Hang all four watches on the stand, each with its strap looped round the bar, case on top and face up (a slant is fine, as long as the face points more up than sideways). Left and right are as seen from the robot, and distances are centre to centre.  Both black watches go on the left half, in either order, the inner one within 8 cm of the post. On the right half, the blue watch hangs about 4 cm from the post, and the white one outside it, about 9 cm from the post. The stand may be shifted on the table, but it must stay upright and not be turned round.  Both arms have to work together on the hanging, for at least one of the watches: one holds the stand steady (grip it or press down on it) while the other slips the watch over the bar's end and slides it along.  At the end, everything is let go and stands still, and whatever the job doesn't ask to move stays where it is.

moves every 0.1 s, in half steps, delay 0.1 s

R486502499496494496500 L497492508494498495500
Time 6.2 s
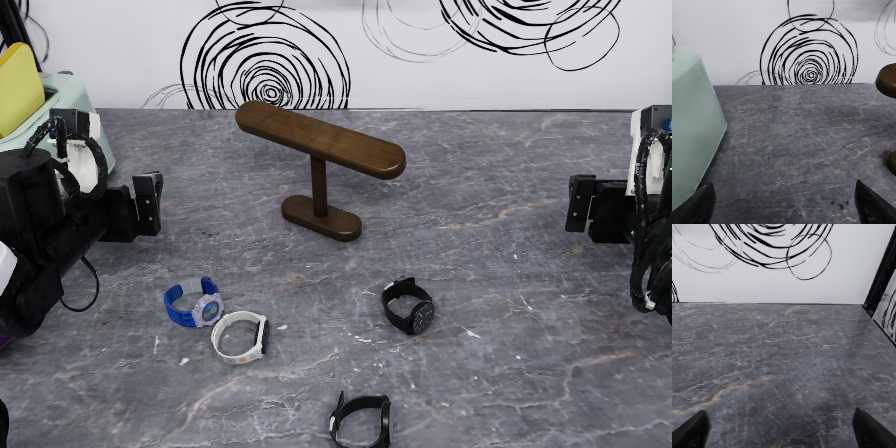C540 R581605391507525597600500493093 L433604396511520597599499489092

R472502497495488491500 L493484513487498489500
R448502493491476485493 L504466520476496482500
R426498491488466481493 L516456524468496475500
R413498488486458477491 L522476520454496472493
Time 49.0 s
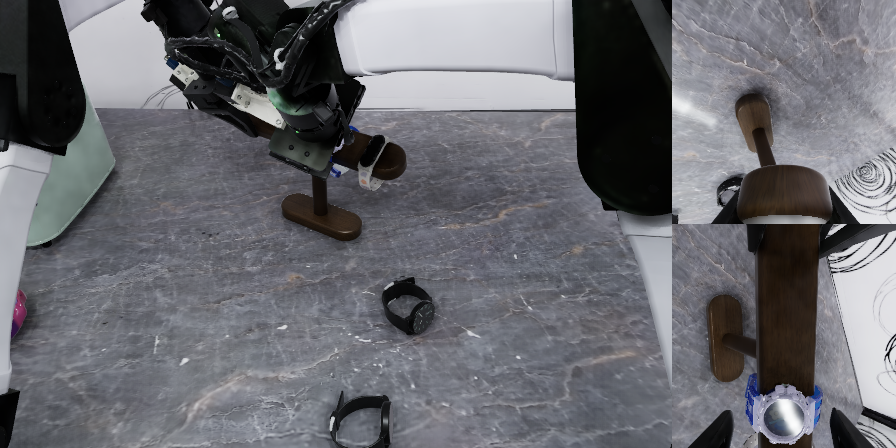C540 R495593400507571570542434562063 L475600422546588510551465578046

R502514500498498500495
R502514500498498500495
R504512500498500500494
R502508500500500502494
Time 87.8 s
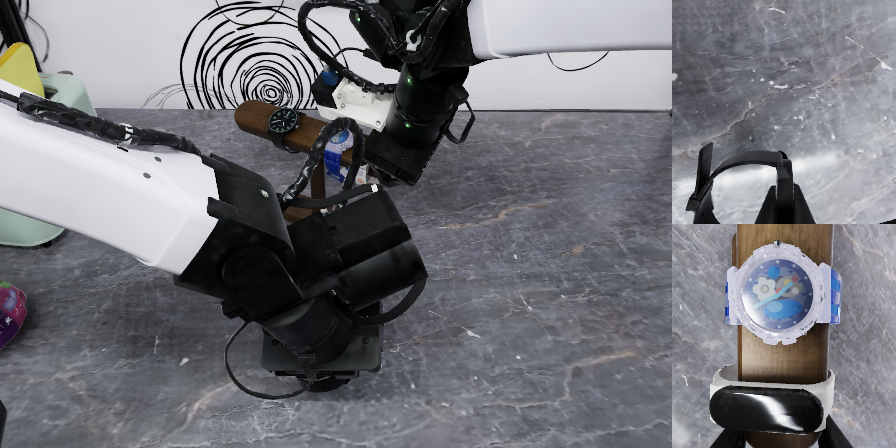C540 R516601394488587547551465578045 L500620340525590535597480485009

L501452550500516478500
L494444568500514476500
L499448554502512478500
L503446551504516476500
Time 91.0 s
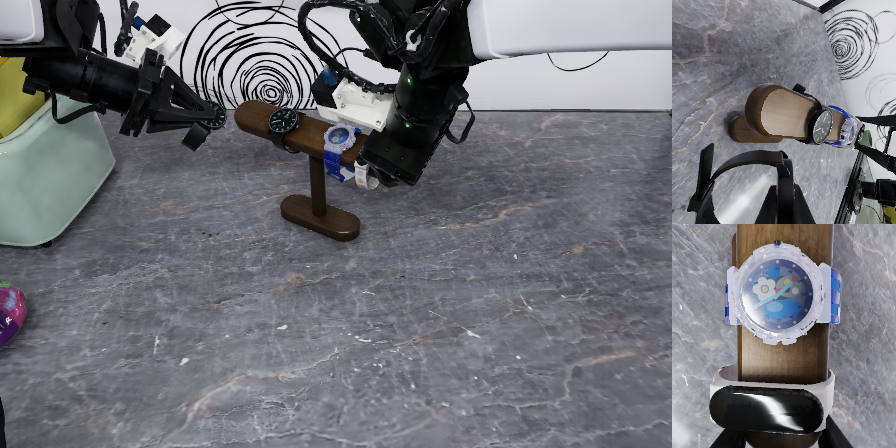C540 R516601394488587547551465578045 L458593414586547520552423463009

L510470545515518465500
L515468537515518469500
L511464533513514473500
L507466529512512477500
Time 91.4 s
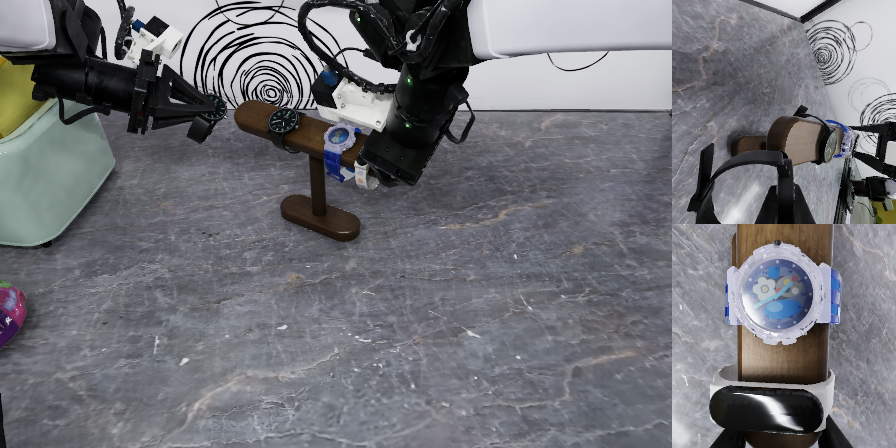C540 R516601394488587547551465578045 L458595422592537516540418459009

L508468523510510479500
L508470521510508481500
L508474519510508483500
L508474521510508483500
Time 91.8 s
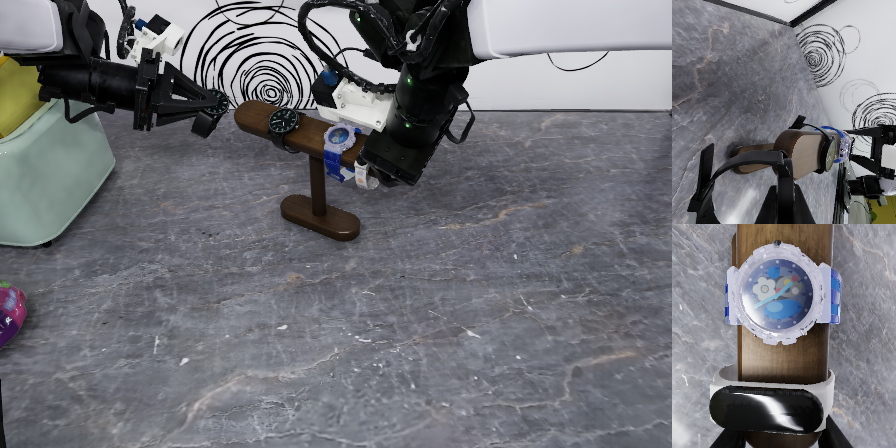C540 R516601394488587547551465578045 L458596425594532515535417457009

L508474523510508483500
L507472515509506485500
L505470509507506487500
L506468505509504489500
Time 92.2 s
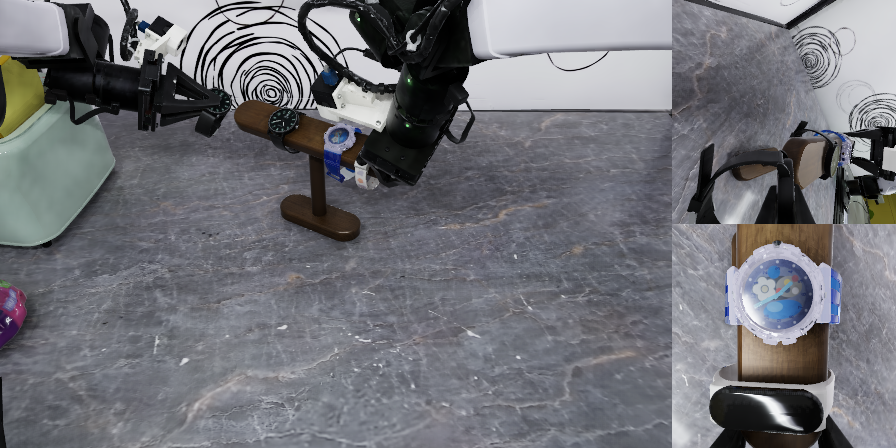C540 R516601394488587547551465578045 L458596427595529514532416456009

L505468507509504489500
L505470507509504489500
L506472505507504491500
L504474504507504491500
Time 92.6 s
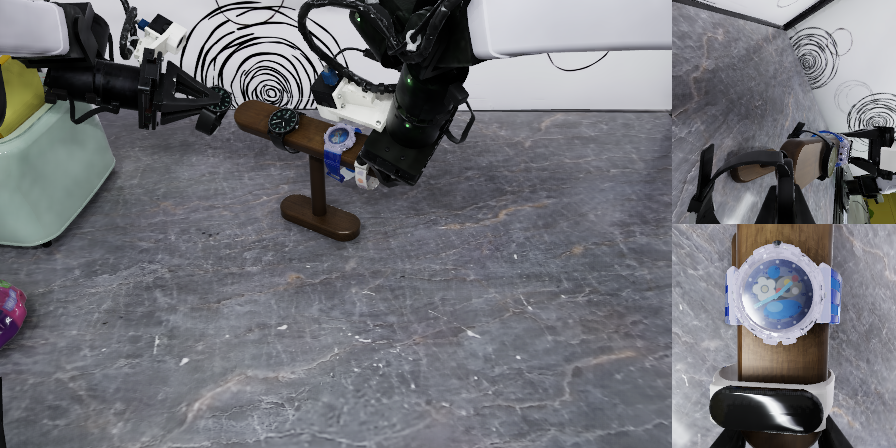C540 R516601394488587547551465578045 L459595427595527513530416455009

L504480504505502494500
L502488502
hold
hold
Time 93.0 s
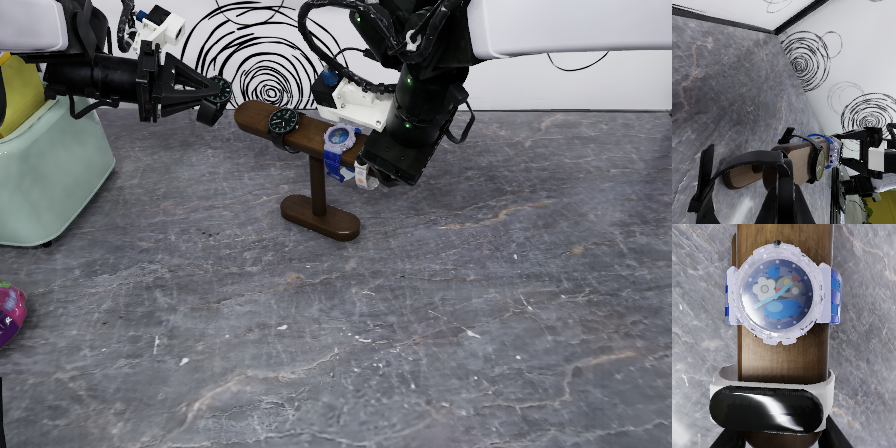C540 R516601394488587547551465578045 L459592428596524513527416452009

hold
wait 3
L502502502492502497500
L504502502484504495500
L506504501483506490500
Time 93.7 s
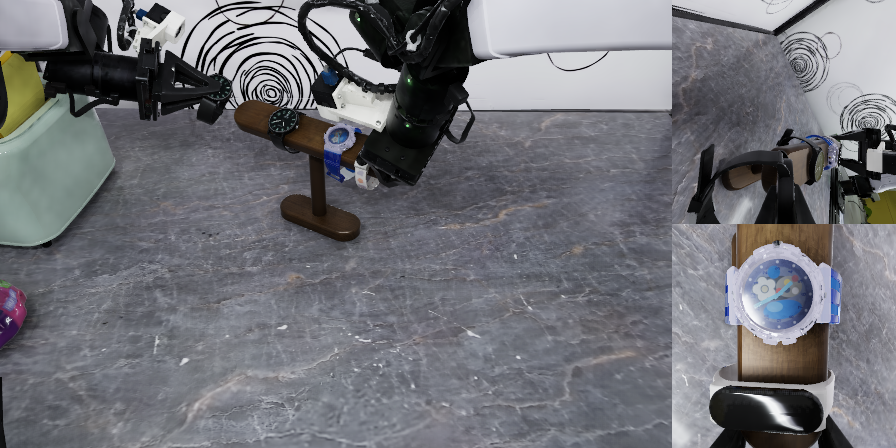C540 R516601394488587547551465578045 L459592429596523513526416453009

L509504493481508490500
L515504487485508489500
L523500486489510489500
L526500482493510491500
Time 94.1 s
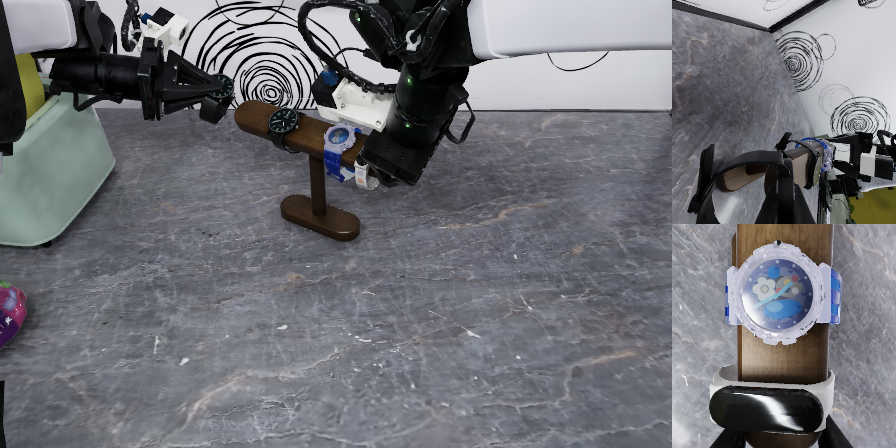C540 R516601394488587547551465578045 L459592430598520509522412459009

L526500484495512491500
L526502480497510494500
L526502478495510493500
L524504474495510493500
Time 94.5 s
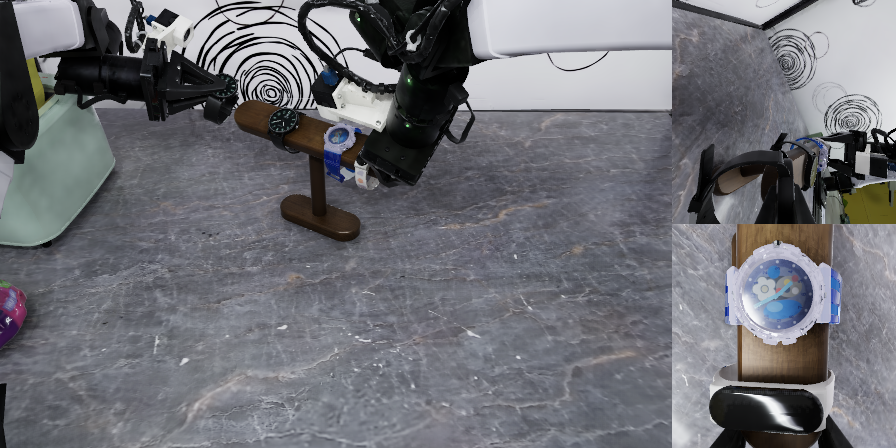C540 R516601394488587547551465578045 L461592430598517506518411458009

L522504478495510493500
L522504480497510494500
L522504478494508495500
L522500476494508495500
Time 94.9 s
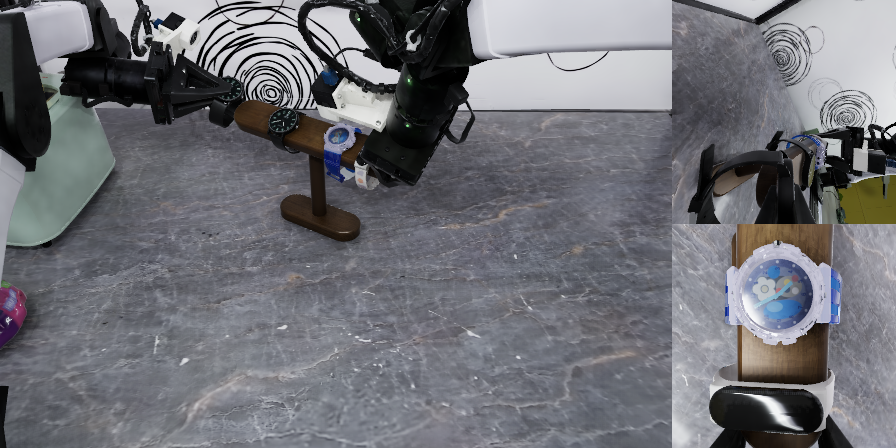C540 R516601394488587547551465578045 L463593429599515502515410458009

L522498478494508495500
L524500478494508495500
L526502476492508497500
L529502472486508501500
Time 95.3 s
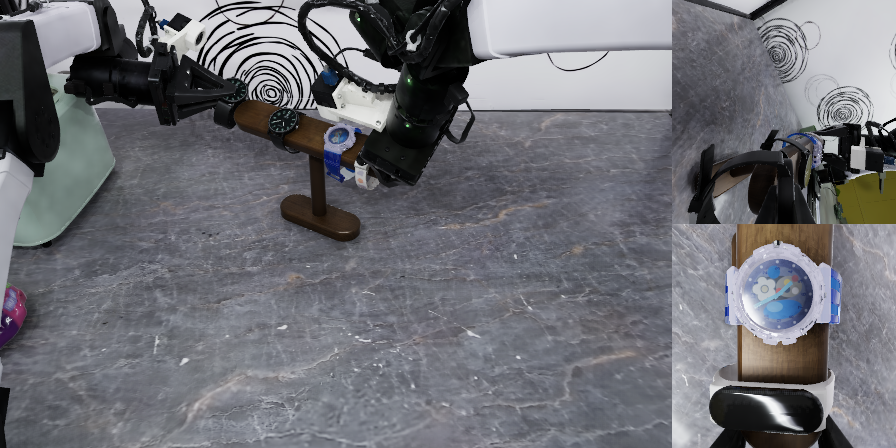C540 R516601394488587547551465578045 L465593427599514500513410458009

L528502474482508504500
L526502476481506508500
L524506476479506510500
L522510474475504514500
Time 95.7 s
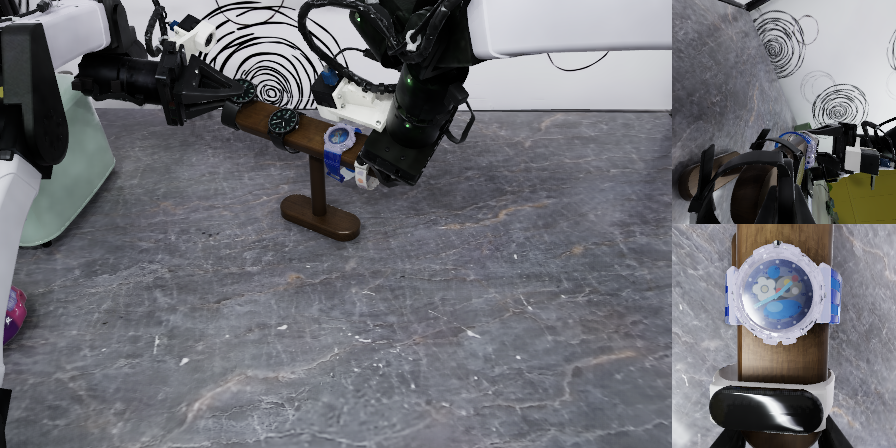C540 R516601394488587547552465578045 L468592426599514496512408462009

L522506474474504518500
L518504476478504516500
L514496479489504513500
L510494481495504514500
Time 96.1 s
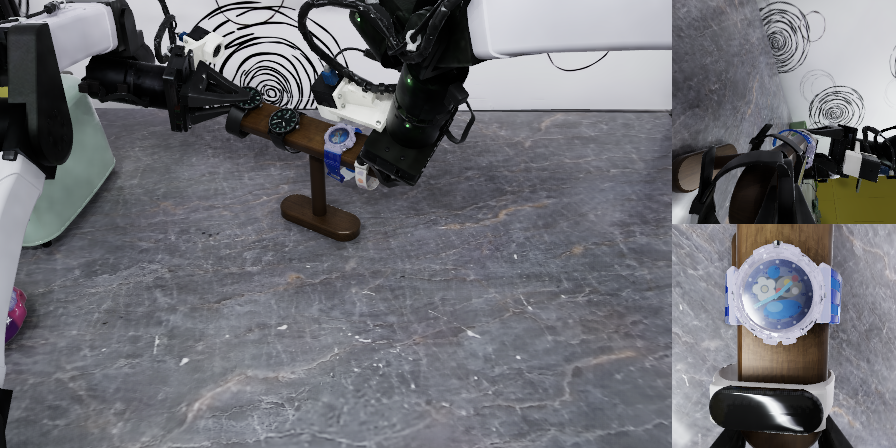C540 R516601394488587547552465578045 L469594425599516495514405472009

L510496481497504512500
L510496481499504512500
L510496481499506512500
L509494485501504510500
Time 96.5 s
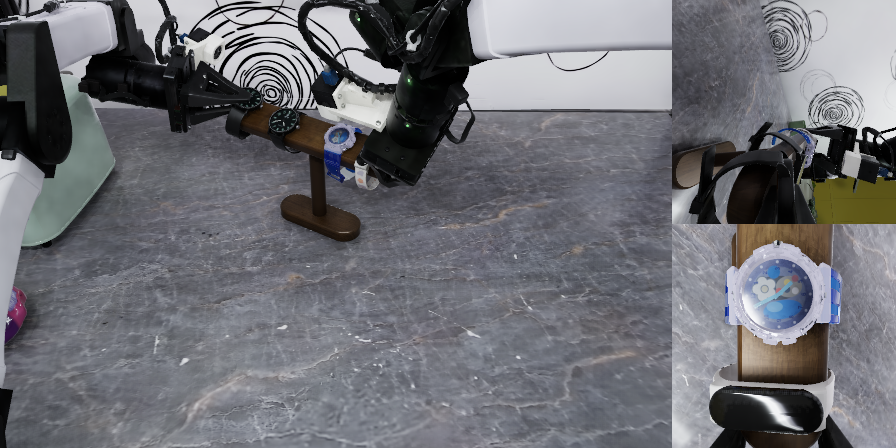C540 R516601394488587547552465578045 L470594424598518494516405474009

L505494490501504506500
L500494496
L496494500
L498496502
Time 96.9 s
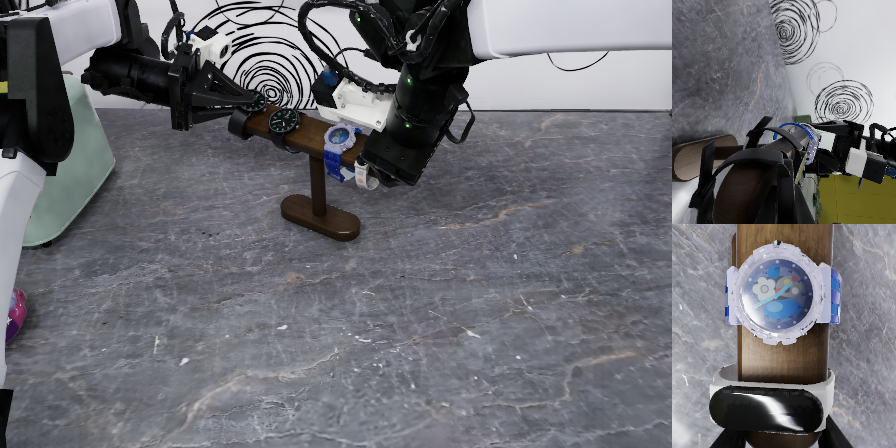C540 R516601394488587547552465578045 L471593422597523491520406473009

hold
hold
hold
L500502502
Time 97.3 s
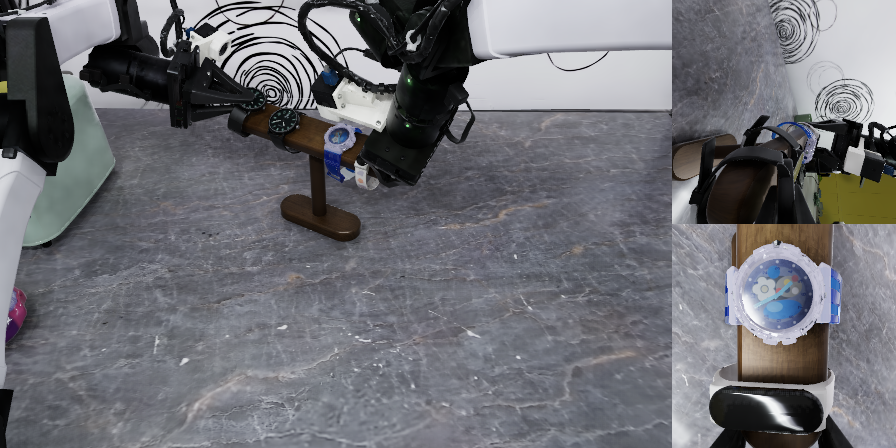C540 R516601394488587547552465578045 L471593422597523491520406472009

L502504502
L502506502
L502506502
L508506497
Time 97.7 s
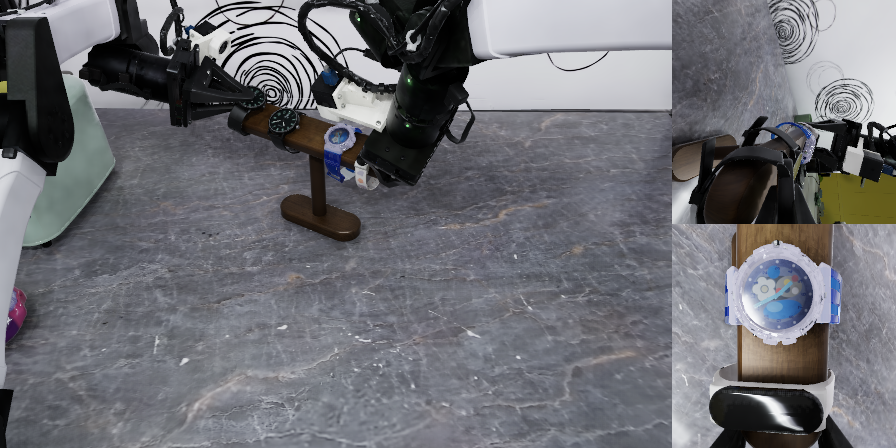C540 R516601394488587547552465578045 L471592422597523491519406472009

L515506491
L513506493
L509492495504500504500
L506494497505500511514
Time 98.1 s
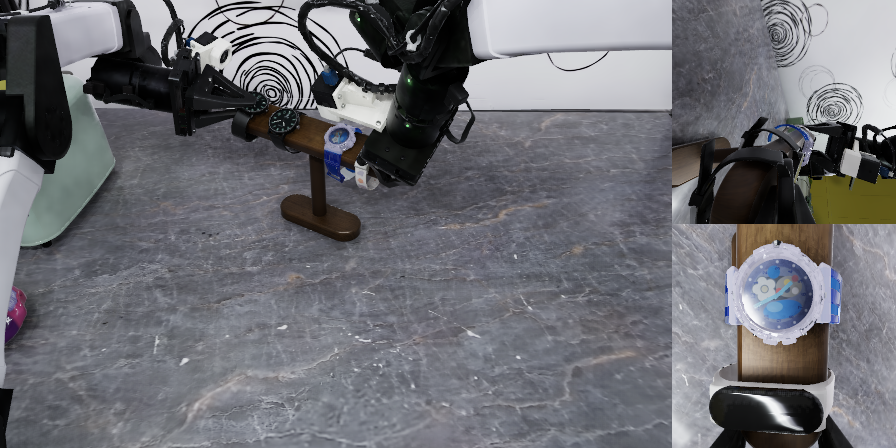C540 R516601394488587547552465578045 L472594422598517492515404476009

L503494494505500511511
L500494496507500511507
L500502498505502512500
L500502498505502511500
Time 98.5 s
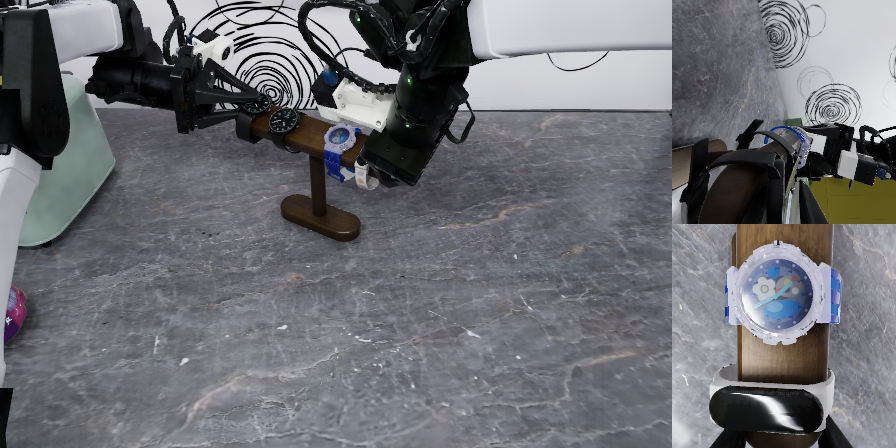C540 R516601394488587547552465578045 L473593421598517492514404476020

L500502498503500508500
L500502498507500513500
L500502498509498517500
L500502502514494525500
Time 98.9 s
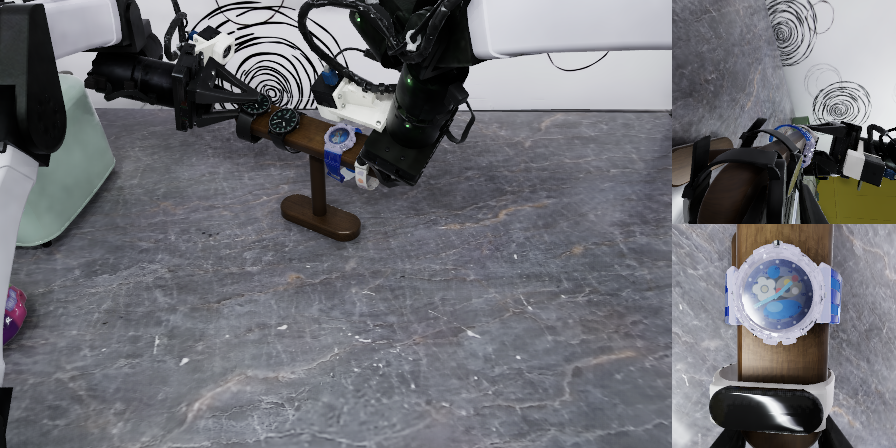C540 R516601394488587547552465578045 L473593421597522493520406473020

L497502506517492534500
L497500510521490538500
L497498516523490538500
L486494517518492528500
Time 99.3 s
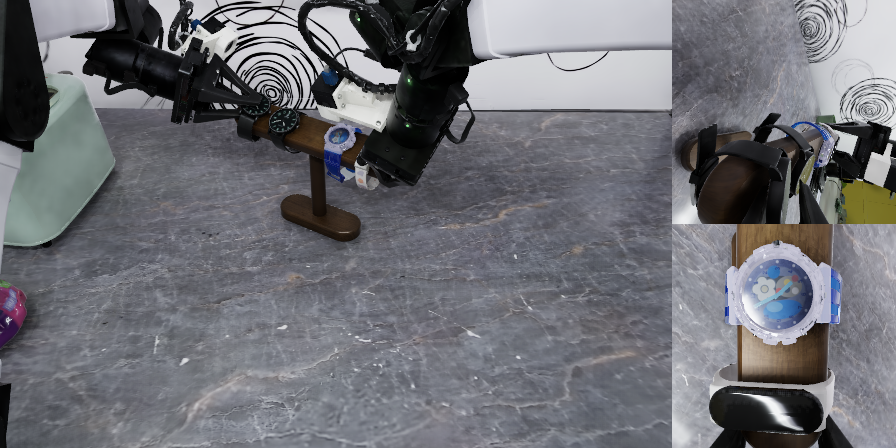C540 R516601394488587547552465578045 L473594420592540497537413467020

L478490520514492519500
R500500500500500500526 L466484523507496509500
R500500500500500500526 L455476526506498505500
R503484490498500500516 L444468515504498500518
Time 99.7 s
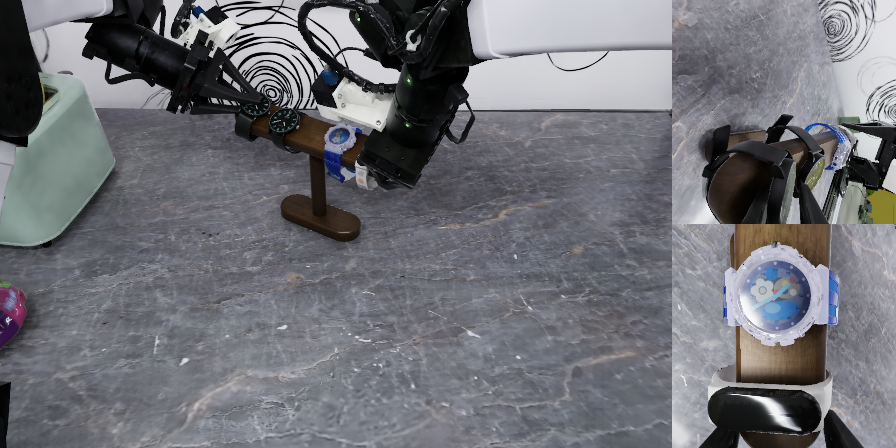C540 R516601395489587548552464578062 L471592422586551502548421462020

R504468478 L438484494496500498518
R507454470 L448498471488502497522
R509446469 L461494466490502495513
R507448468 L473490469495504493507
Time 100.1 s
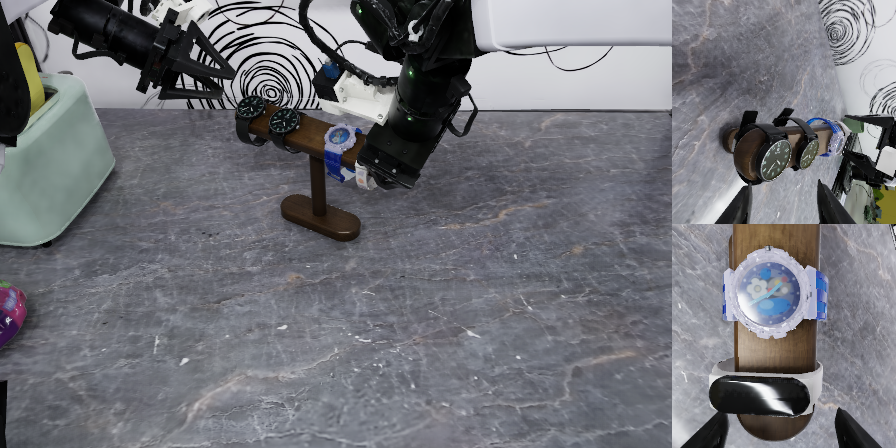C540 R517598394489587548552464577070 L463587422585553505550423461046

R505458468 L478484472499502494500
R505472470 L484478480501502492500
R507478470494500499500 L489474487503502492500
R504478474 L493476493503502492500
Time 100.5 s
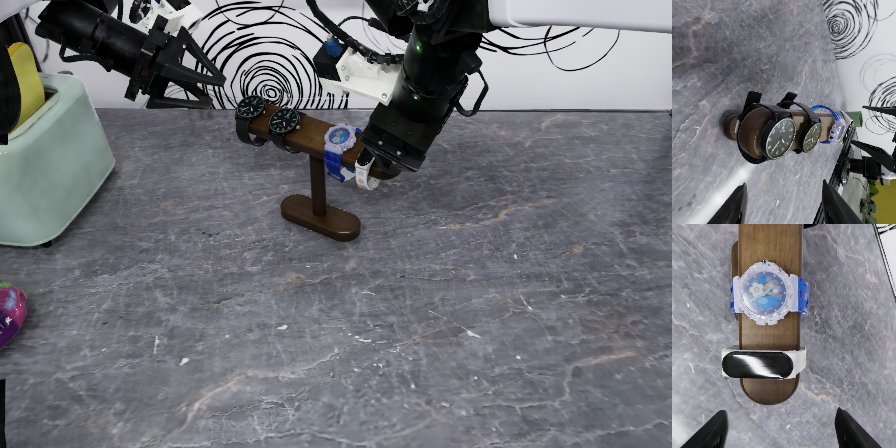C540 R517591392489586549551463577070 L460588419585553503550422463050

R504476474 L494480495503500492500
R502472476 L494480497503500492500
R502476478 L494480499503500492500
R502480480 L496480500503500492500
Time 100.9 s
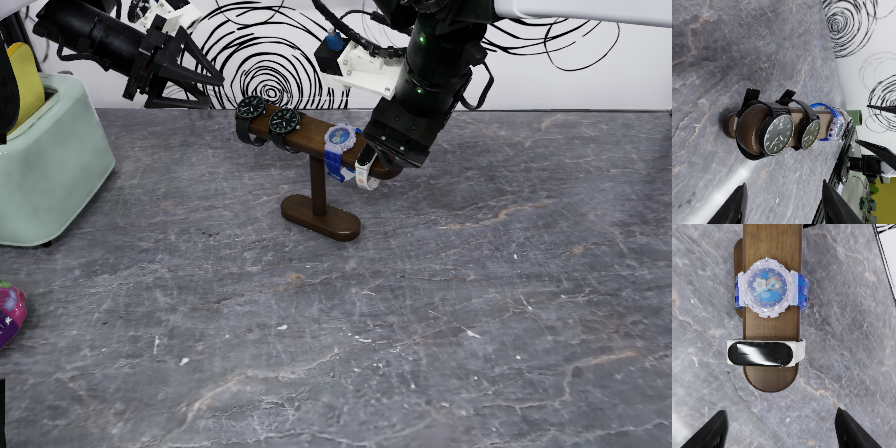C540 R517589391489587549551463578070 L460588419585553502550422462050

R502488482 L498480500503500492500
R502492482 L502482500503500492500
R501492484 L504486500
R499492484 L504490500
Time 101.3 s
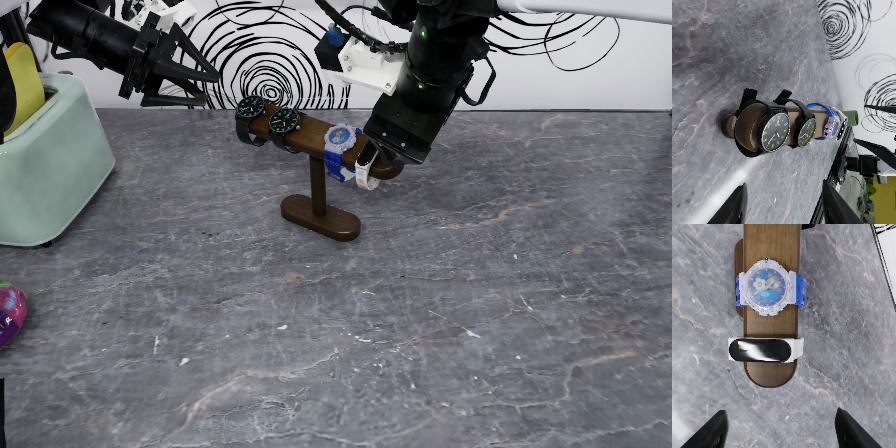C540 R518588390489587548551463578070 L459586418586551503548421462050

R499492486 L502494500
R499494492
R498498496
hold
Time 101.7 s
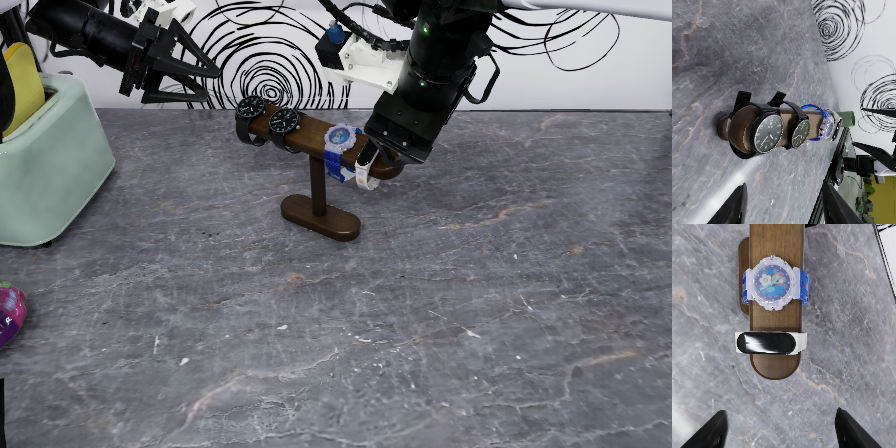C540 R518587389489587548552464578070 L459585418587549503547420462050

hold
hold
hold
hold
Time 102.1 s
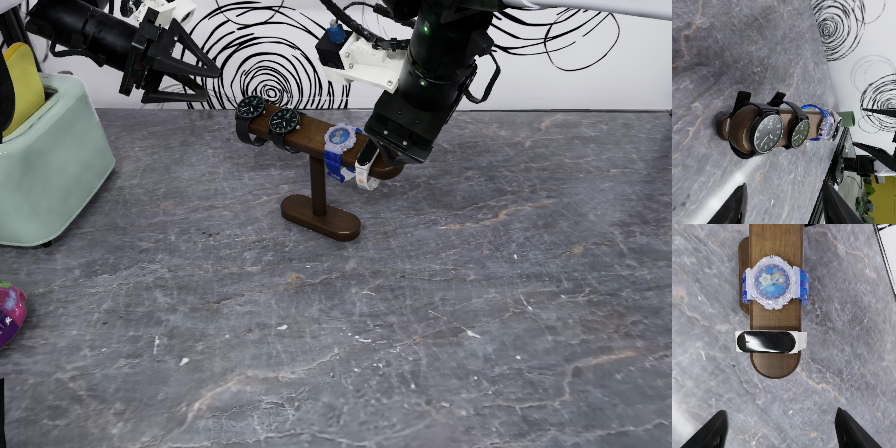C540 R518587388489587548552464578070 L459585418587549503547420462050

hold
hold
hold
hold
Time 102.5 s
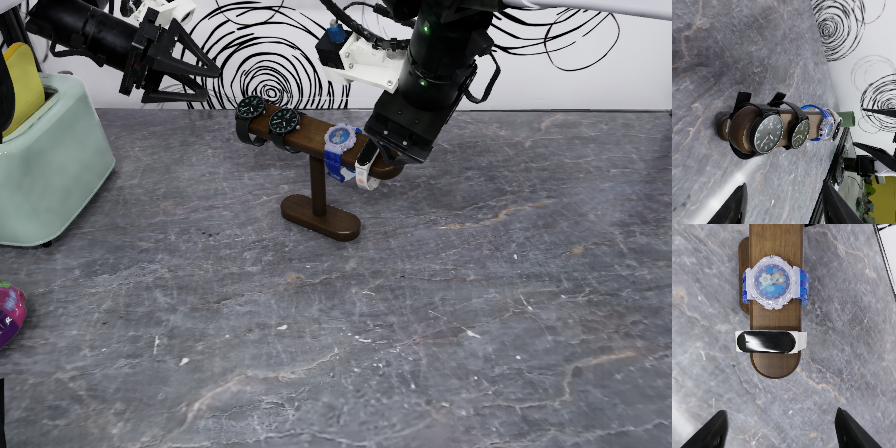C540 R518587388489587548552464578070 L459585419587549503547420461050

hold
hold
hold
hold
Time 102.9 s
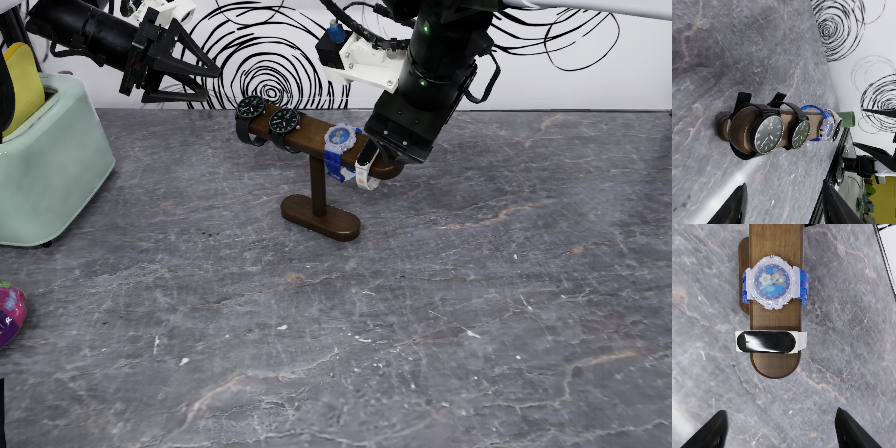C540 R518587388489587548552464578070 L459585419587549503547420461050

done
